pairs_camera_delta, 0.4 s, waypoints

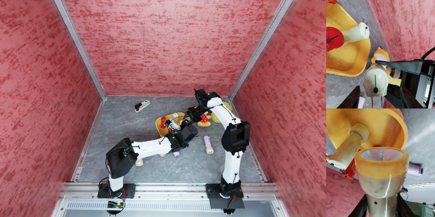R 151 84 881, -56 59 58, 52 80 -31, 36. L 133 99 834, 23 -41 88, 40 -78 -47, 54. Camera 901, 2 -63 -78

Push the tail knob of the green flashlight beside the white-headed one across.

R: position x=+0 y=+1 z=+0 rotation rx=+0.4 ry=+0.6 rz=+0.3 grip=-36 | L: position x=-9 y=-2 z=+5 rotation rx=+0.8 ry=-6.3 rz=-6.5 grip=+1
